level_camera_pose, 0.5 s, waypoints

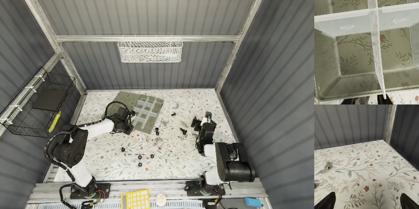R 293 763 501, 22 26 94, 97 4 -23, 94. L -193 847 479, 19 91 37, 88 1 -48, 31. Camera 874, 0 77 63, 100 1 0
R573691375522526594597504477094 L452712370519591537588501452031

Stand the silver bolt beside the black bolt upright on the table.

L452714370518592535588501452031
